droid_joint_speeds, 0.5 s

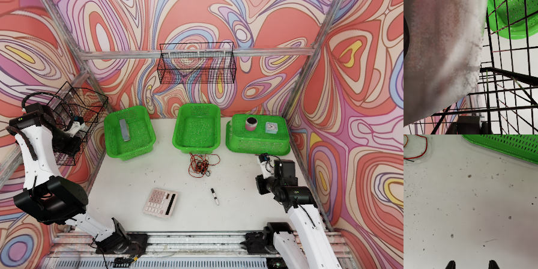R joints 0 41 35 -47 -8 -12, 220 -281 148, 62 15 -77, 25 -97 1, 27. L joints 32 96 109 -82 0 44, 302 498 277, 30 19 -94, -16 -96 -25, 19. Camera -122 -52 853, 65 3 -76, 0 -100 -3

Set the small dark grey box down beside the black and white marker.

[0.00, 0.00, 0.00, 0.00, 0.00, 0.00, 0.72, -0.03, 0.07, 0.49, -0.29, 0.00, -0.03, 0.84]
